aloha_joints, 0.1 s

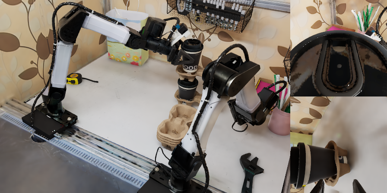R joints -17 112 52 12 -56 29, 427 -287 75, 60 69 -41, -1 -50 -87, 35. L joints -38 108 79 9 16 7, 419 -78 243, 55 -77 -32, -82 -57 -1, 76. Camera -533 -560 763, 66 49 -57, 60 -80 0
[-0.671, 1.881, 1.377, 0.158, 0.277, 0.120, 0.83, -0.293, 1.947, 0.913, 0.214, -0.979, 0.512, 0.38]

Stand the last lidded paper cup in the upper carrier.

[-0.666, 1.922, 1.335, 0.215, 0.252, 0.103, 0.81, -0.293, 1.947, 0.913, 0.214, -0.979, 0.512, 0.37]
